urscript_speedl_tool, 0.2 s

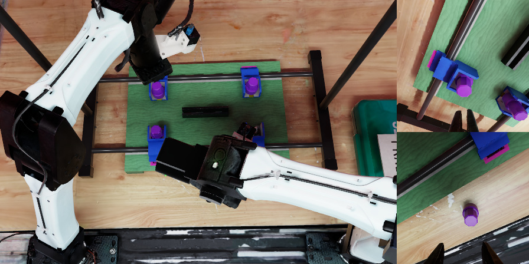R 20 733 138, 2 99 12, 87 4 -50, 42. L -121 715 373, 2 100 2, 50 1 -87, 3. Camera 846, -3 95 32, 100 3 0

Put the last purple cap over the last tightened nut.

speedl(in_tool([0.012, -0.004, 0.063, 0.01, 0.03, 0.03]), a=5) # right
rq_move(142) # right
speedl(in_tool([-0.003, 0.000, 0.003, 0.01, -0.03, 0.02]), a=5) # left
rq_move(246) # left
